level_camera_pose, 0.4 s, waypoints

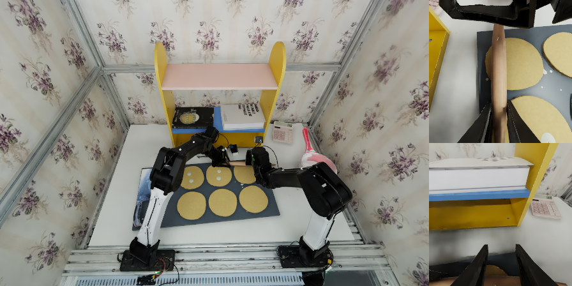R 201 767 606, 2 38 92, 100 1 -2, 42. L 76 831 572, 69 72 -4, -4 -2 -100, 21. Camera 874, 0 76 65, 100 -1 0
R550692402502538592600501498042 L519708393569572496496498400021

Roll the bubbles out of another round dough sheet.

R527692380502539592600501497042 L497702378571570501499503400000
